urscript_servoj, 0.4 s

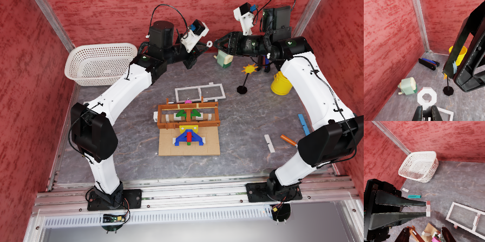R joints 12 93 98 -35 -38 21, 419 -108 357, 55 73 -40, 47 -67 -58, 30. L joints -31 107 101 -10 28 20, 438 -58 330, 48 -84 -26, -88 -43 -21, 8. Camera -133 34 831, 49 0 -87, -5 -100 -2
servoj([0.2038, 1.6214, 1.7187, -0.6121, -0.6624, 0.3624]) # right
rq_move(168) # right
servoj([-0.5450, 1.8742, 1.7605, -0.1758, 0.4861, 0.3552]) # left
rq_move(233) # left

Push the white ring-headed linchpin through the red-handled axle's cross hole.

servoj([0.2392, 1.6964, 1.7878, -0.6092, -0.6195, 0.3558]) # right
rq_move(166) # right
servoj([-0.5450, 1.8742, 1.7605, -0.1768, 0.4861, 0.3551]) # left
rq_move(255) # left
